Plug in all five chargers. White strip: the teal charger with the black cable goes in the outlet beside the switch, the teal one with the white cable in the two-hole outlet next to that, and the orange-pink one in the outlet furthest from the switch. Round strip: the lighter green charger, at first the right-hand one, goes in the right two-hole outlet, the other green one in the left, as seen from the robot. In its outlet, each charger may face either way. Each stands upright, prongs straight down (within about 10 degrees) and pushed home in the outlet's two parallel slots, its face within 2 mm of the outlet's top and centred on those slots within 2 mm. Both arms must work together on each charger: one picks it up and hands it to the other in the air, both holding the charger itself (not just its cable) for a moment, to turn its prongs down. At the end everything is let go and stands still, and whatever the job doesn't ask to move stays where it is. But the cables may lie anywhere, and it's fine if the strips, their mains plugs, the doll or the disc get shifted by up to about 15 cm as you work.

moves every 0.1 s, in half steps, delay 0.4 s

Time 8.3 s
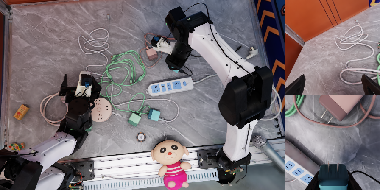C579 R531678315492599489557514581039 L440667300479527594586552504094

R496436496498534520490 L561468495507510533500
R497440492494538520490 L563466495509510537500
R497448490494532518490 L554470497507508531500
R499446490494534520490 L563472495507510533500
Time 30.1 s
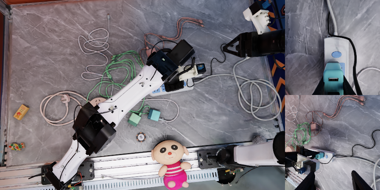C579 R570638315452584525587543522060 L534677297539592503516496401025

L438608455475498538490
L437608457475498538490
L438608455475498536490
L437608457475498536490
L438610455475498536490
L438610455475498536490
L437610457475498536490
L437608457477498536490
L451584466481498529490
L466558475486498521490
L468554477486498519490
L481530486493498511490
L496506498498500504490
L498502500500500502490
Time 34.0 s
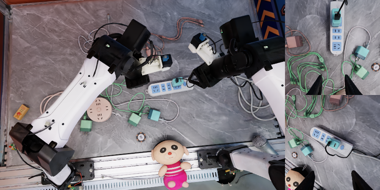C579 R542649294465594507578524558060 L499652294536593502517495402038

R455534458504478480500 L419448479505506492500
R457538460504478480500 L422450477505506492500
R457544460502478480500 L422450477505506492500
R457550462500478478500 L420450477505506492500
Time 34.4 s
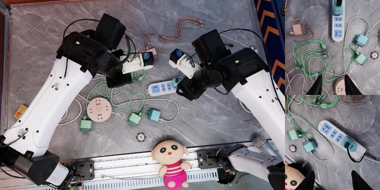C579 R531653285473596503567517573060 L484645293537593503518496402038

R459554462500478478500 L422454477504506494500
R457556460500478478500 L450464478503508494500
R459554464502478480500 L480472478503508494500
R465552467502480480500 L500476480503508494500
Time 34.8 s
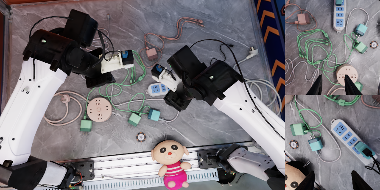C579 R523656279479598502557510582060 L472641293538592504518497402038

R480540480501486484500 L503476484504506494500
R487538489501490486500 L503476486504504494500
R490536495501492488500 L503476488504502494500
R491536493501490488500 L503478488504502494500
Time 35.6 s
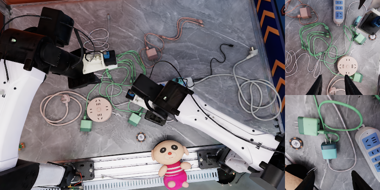C579 R510669268494600499537503593060 L464637291540592505516498401038

R496526496501490492500 L500504502
R496524496501490492500 L500504502
R500520496501492492500 L500504502
R502516500501494494500 L500504502
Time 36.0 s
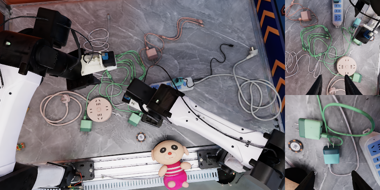C579 R508671267496600499535502594060 L464635290541591505515499401038

R506514503501496494500
R506512503
R506512501
R506512501
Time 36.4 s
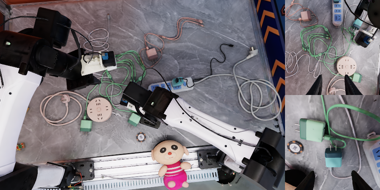C579 R507673266498600499532501595060 L464635290541591505515499401038

R506510501
R504506500
hold
hold
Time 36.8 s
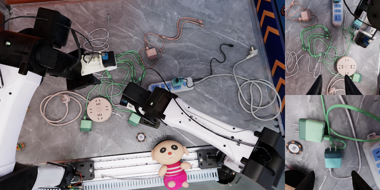C579 R507674266499600500531501595060 L464635290541591505515499401038

hold
hold
hold
hold
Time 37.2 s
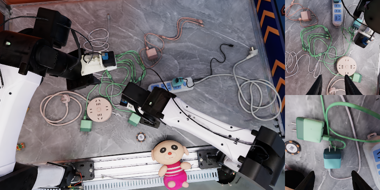C579 R507675266500600500530500595060 L464636290541591505515499401038

hold
R502522498
R502540496
R502552496
R498538498
R492530503
R492524505503502506500
R496526502
R498526500
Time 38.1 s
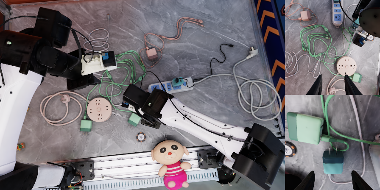C579 R509681265502600498530501595060 L464636290541591505515498401038

R496522502
R494520501
R496520502
R498520500
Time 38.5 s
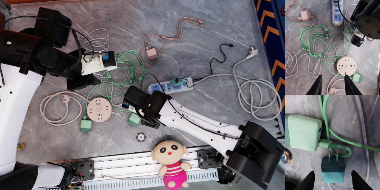C579 R508685266501600499530500595060 L464636290541591505515498401038

R500514500
R500508500
R498504500
R500504498
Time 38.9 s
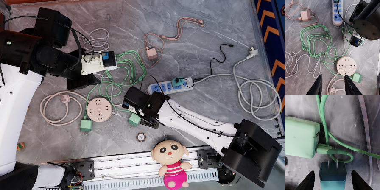C579 R508687266500600500530500596060 L464636290541591505515498401038

R500504498
hold
hold
hold
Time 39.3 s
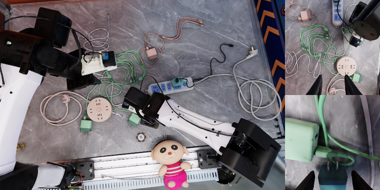C579 R507688266500600500530500596060 L464636290541591505515498401038

R500500500498502498460
R500500500498500498460
R500500500498500500460
R500500500500500500462
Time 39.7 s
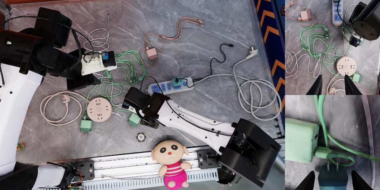C579 R507689266500600500530500595060 L464636290541591505515498401038

R500500500500500500462
R500500500500500498462
R498470502498500500490
R498440504
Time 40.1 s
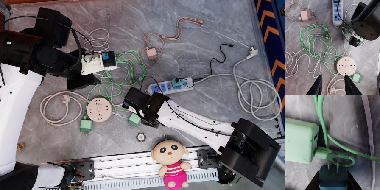C579 R507689266500600500530500595039 L464636290541591505515498401038

R496412506498502502490
R498424504
R502434500491516507490
R504442496481528510490
R500440500475538516490
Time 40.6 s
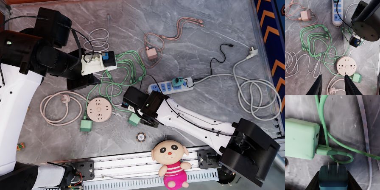C579 R507686266501600499530500595039 L464636290541591505515498401038

R494436501472544520490
R492440497470544520490
R491440493468544519490
R489440493468544519490
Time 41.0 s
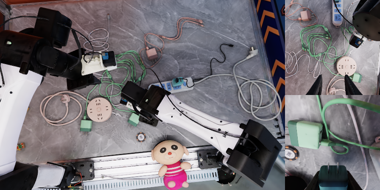C579 R506678267499600493539507592039 L464636290541591505515498401038

R486442495466546519490
R486444495466546519490
R486444495466546519490
R484444497466546521490
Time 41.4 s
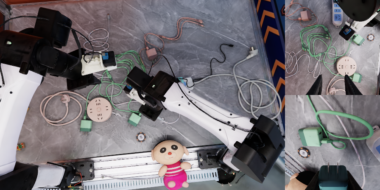C579 R506672268489597480557522579039 L464636290541591505515498401038

R484442497466546521490
R482440500466546521490
R480438500468546521490
R478436502468546523490
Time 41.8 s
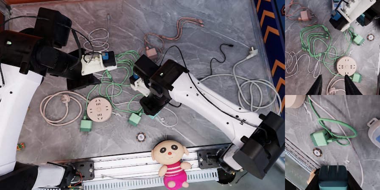C579 R505667269479593471570535562039 L464636290541591505515498401038

R478434502468546523490
R480430504470546526490
R479428506472546526490
R477426506472546528490 L508488481513498493500
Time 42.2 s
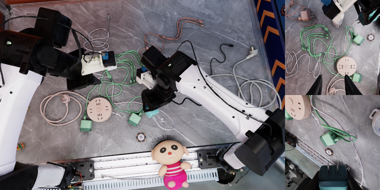C579 R504663269466586463579548538039 L464636290541591505515498401038

R477428506472546528490 L515476461525496486500
R477432508470546526490 L523456446540494477500
R479432510472548526490 L532428451555494471500
R479430512472548528490 L539422461559492467500
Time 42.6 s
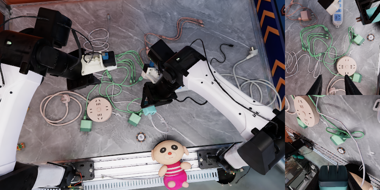C579 R501657271450576459582557507039 L464637290541591504515498401038

R479428512474548528490 L545432468555492467500
R477426516474546528490 L549440470551492466533
R474428518474546528490 L547440472551490466533
R476428522474546528490 L546440474553488466518
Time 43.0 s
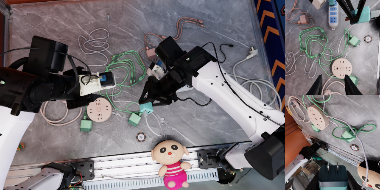C579 R500652272436567462577561479039 L465633277547586521518514403038

R478428522476546528490 L546438476555486467500
R482434521484532525490 L535444495542486474500
R482434521488530525490 L535452509540484473500
R482438521490528525490 L539460517538482473500
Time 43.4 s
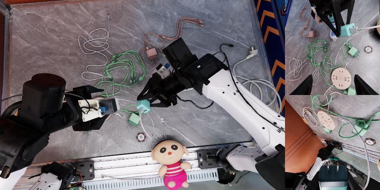C579 R497647273424558469565559452039 L472629267557573537520531407070

R487442515490528523490 L542470508538484473500
R489442513496518522490 L527456512532486475500
R491446511502510520490 L520450528532486473500
R493454507509504517490 L517454534530486474500
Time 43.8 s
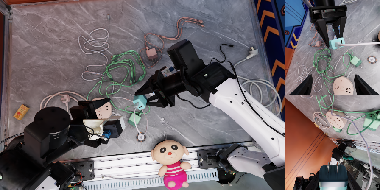C579 R495643275417551477551555434039 L478629262562562549524544414070

R496460502509500515490 L518466528526490476500
R498462500511498513490 L520464522526492476500
R500464500511498513490 L518458520526494476500
R500468500511498511490 L519458518526494476500
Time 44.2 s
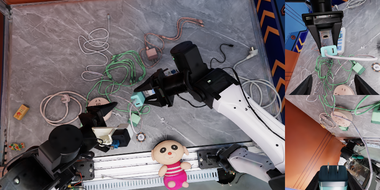C579 R494641277413547482543552427039 L482630262563553557529551419070

R500478500507498509490 L519458518526494476500
R500492502 L517456515522494478500
L511450513518496479500
R502504500 L507446513516496481500
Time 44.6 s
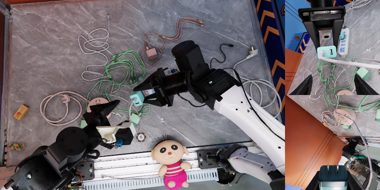C579 R494637277412544483541556428039 L484633263563548560532555423070

L505452510513496483500
L505454508513496483500
L505456508511496485500
L503462506511498485500
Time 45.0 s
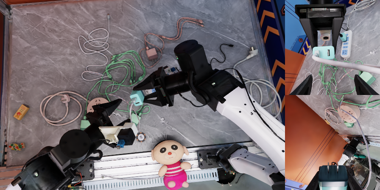C579 R494636277411542483540558430039 L485633264564544563533557425070

L504472502507498491500
L502482502504500494500
L502496500
hold
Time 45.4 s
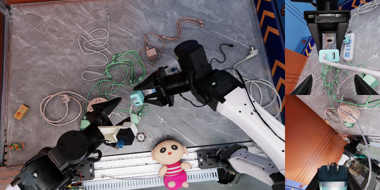C579 R494636277411542483540558429039 L485630265565539565537559428070

hold
hold
hold
L508502501500500498500
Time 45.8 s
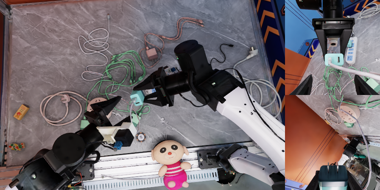C579 R494636277411542483540558429039 L486627265566535566539559429070

L516502503
L527508512
L530514523
L524512524
L520504522
L516498519503498494500
L516498519
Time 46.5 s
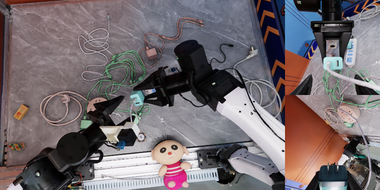C579 R494636277411542483541558429039 L488628266567535566539559429070

L515500517
L515502515
L515500515
L513500515
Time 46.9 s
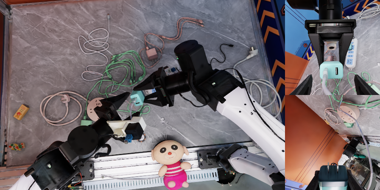C579 R494636277411542483541558429039 L492630269566536566539559429070

L509498511
L505494508
L503492506
L501492506
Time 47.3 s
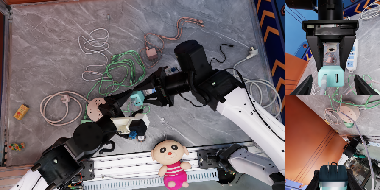C579 R494636277411542483541558429039 L494631271566535566539559429070

L501494506
L501494506
L502494504
L500494504
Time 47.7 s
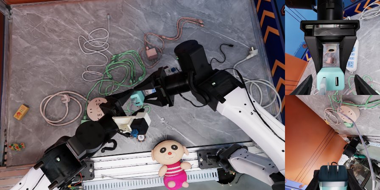C579 R494636277411542483541558429039 L494632271567535566539559429070

L500494504
L500494504
L500494502
L502494500
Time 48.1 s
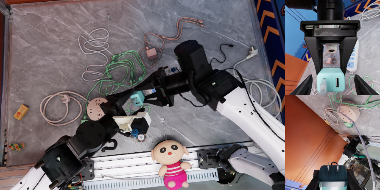C579 R494636277411542483541558429039 L495632272567535566539559429070

L502494500
L500496500
hold
hold
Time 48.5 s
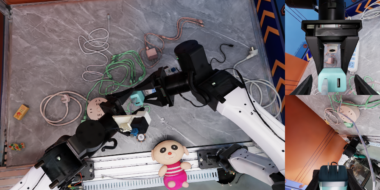C579 R494636277411542483541558429039 L495632272566535566540559429070

L500498498500500500460
L500498498500500500460
L500498498500500500460
L500498498500500500461
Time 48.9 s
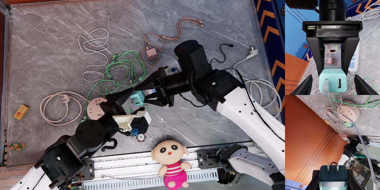C579 R494636277411542483541558429039 L495631272566535566540559430070

L500498498500500500461
L500498498500500500461
hold
hold
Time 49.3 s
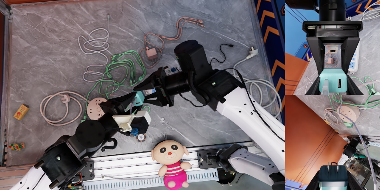C579 R494636277411542483541558429039 L495631272566534566540559430040

hold
hold
R500500500500500500522
R500500502500500500522
R500500502500500500520
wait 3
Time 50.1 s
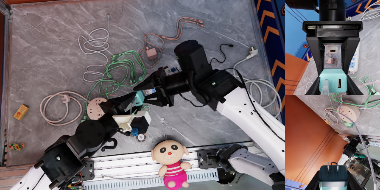C579 R494636277411542483541558429059 L495631272566534566540558429040

R528490504502500500500
R555480509504500498500
R577468511 L500504500
R582452501518496500500 L514526501489504507490
R583446489530492497500 L528546502477506510490
R566454480530490497500 L532552505475506512490
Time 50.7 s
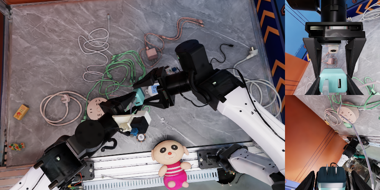C579 R496637278411543484540558429060 L495631272566534566540558430040

R568458482535490495500 L538562503467508513490
R573466486537490491500 L540566501465508513490
R565472490533492491500 L536556501467508511490
R569470490537492491500 L536562501465508511490
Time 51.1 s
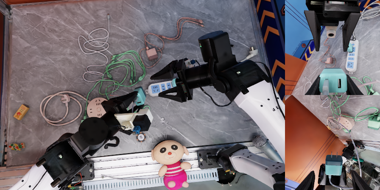C579 R511631282412547492540564434060 L497634273566540564538555426040

R573470488539492489500 L538568501463508513490
R563472487535494491500 L536560501467508511490
R569468490537494489500 L538564505463508513490
R571468488539492489500 L536566507461510515490
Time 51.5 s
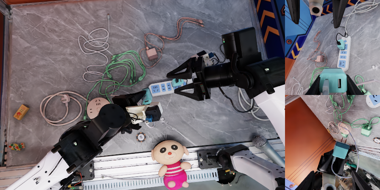C579 R521628283414551498544572446060 L503642275565553555533546417040

R561470489535492491500 L531558509465508511490
R565470490537492489500 L529564511463508513490
R567470486539490489500 L531568511459510515490
R558470485535490491500 L529558513463508513490
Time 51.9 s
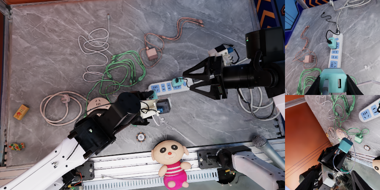C579 R533625285417555508547578459060 L509649277563564543527534410040

R563470487537492489500 L527560516461508515490
R558472485535490489500 L521560512460508517490
R555472487535490491500 L523556514461510515490
R533478487523490494500 L515556513467508513490
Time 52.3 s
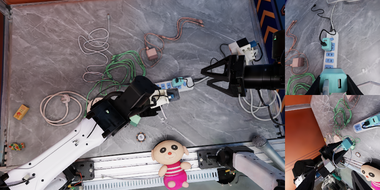C579 R544622286419556517551581471060 L515654281561572533524523406040

R507486485512490497500 L505552506473508512490
R493492487504492500500 L504544504477508510490
R493492489 L504540504481508508490
R493492489 L504536504485506509490
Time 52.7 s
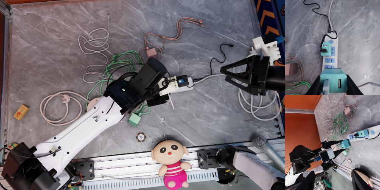C579 R555619287423557528556582486060 L521659287558578521521511403040

R493492489 L500538500485506509490
R493492493 L500538500485506509490
R494492496 L500538502487506507490
R494494497 L500538504487506507490
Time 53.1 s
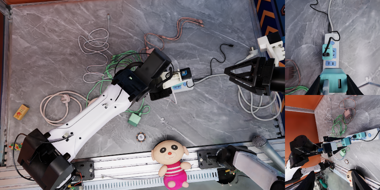C579 R556618287423557528557581491060 L523661290557581515520504402040

R496496498 L496536498487506507490
R496496500 L496534496490506505490
R498496500 L493532489490506505490
L493532489490506505490
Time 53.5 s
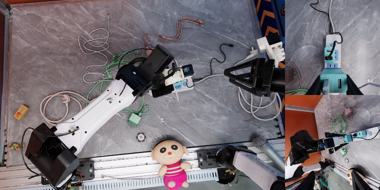C579 R556618286423557527557581491060 L525662292556582513520502402040

L493532489490506505490
L493532491490506505490
L495528492492506505490
L497518494496504504490
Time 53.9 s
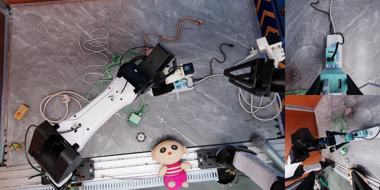C579 R555618286422557526557582491060 L525663293556582513520502402040

L498504496
hold
hold
hold
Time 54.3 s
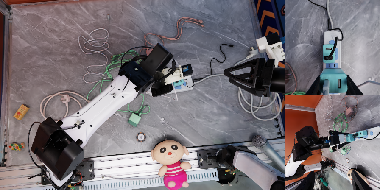C579 R555618286422557526557582491060 L524667292554584508518498402040

hold
L506500503500500498490
L512502505502500496490
L515504507503500494490
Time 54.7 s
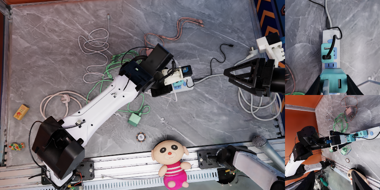C579 R555618286422557526557582491060 L524667292554584507517498401040

L519506510503500492490
L519508510503500492490
L519510510503500494490
L514510505
L512508505
L510506503
L510506503
